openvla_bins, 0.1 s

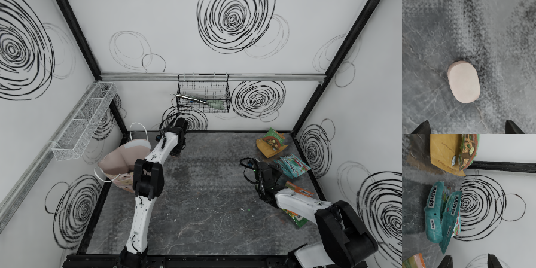R 365 164 854, 61 -32 73, 20 -82 -53, 31. L -141 85 1008, -16 36 92, 30 -87 39, 68. Camera 892, 1 -67 -74

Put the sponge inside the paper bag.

128 128 128 128 128 128 84 128 129 130 127 128 128 187
